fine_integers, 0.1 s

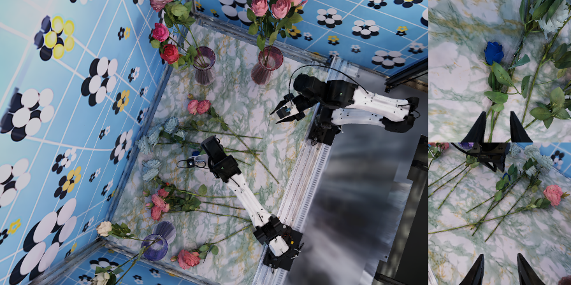R 242 -193 234, 49 58 -65, 77 -64 1, 36. L 423 30 117, 29 -7 -96, 47 -86 20, 26. Camera 405 40 1210, 2 -6 -100, -93 -36 0
24200,-19291,23360,-23311,-11021,-10740,3567,42349,3010,11657,28699,7721,3927,2603

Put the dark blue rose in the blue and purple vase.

24202,-19285,23387,-23292,-11023,-10757,3624,41634,3540,11114,29002,7923,3439,2506
